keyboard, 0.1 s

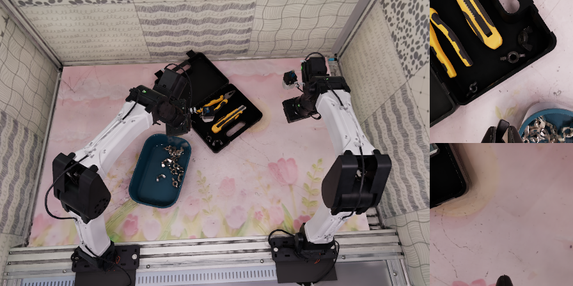R 251 785 424, -8 97 24, 95 1 30, 0. L -87 783 385, 32 93 19, 8 17 -98, 12. Camera 924, 0 92 38, 100 0 0

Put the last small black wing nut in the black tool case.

L> d7 f8 w10 q4 x3
